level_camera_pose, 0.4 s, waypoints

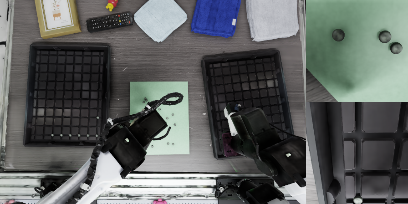R 255 554 -82, 0 100 0, 99 0 12, 19. L -53 569 -71, -2 100 -2, 86 1 -51, 7. Camera 609, 1 100 7, 100 -1 0
R564639230500600500599500512019 L487642232498600498586501449007

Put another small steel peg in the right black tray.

R533634237501600499593499536020 L455631243499600499598501482000
